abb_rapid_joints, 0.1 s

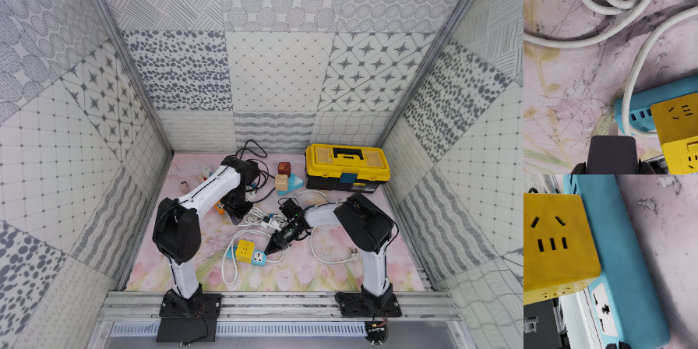R joints 40 117 59 -18 -63 11, 175 39 38, -50 76 -42, 26 -33 -91, 0. L joints -31 105 93 -87 -2 5, 264 159 149, -14 10 -98, -58 -82 0, 28. Camera -114 71 868, 63 -1 -78, 0 -100 1
T_ROB_R: MoveAbsJ [40.0,117.5,58.8,-18.0,-63.2,11.4], vmax, fine, tool0;
T_ROB_R: g_MoveTo 0.0;
T_ROB_L: MoveAbsJ [-30.6,105.0,92.8,-87.2,-2.3,4.9], vmax, fine, tool0;
T_ROB_L: g_MoveTo 27.7;

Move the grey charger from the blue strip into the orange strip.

T_ROB_R: MoveAbsJ [39.9,119.6,57.7,-18.5,-58.4,11.3], vmax, fine, tool0;
T_ROB_L: MoveAbsJ [-19.6,109.9,100.6,-90.0,2.1,-14.6], vmax, fine, tool0;
T_ROB_L: g_MoveTo 0.0;
